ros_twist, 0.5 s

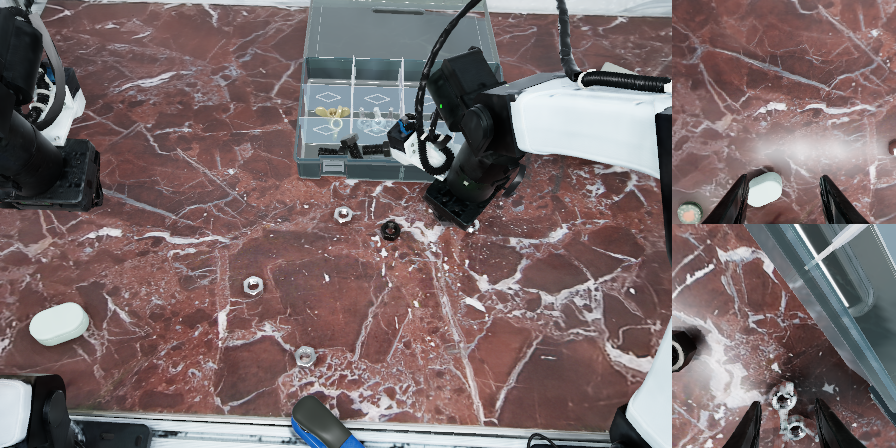R 332 -136 27, 20 10 -98, 79 -60 10, 36. L 247 305 143, 28 0 -96, 0 -100 0, 49. Camera -124 -5 708, 53 3 -85, 5 -100 0

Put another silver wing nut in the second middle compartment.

right_twist: {linear: {x: -0.001, y: 0.000, z: -0.001}, angular: {x: 0.00, y: -0.01, z: 0.00}}
right_gripper: {position: 0.036}
left_twist: {linear: {x: 0.000, y: 0.000, z: 0.000}, angular: {x: 0.00, y: 0.00, z: 0.00}}
left_gripper: {position: 0.050}
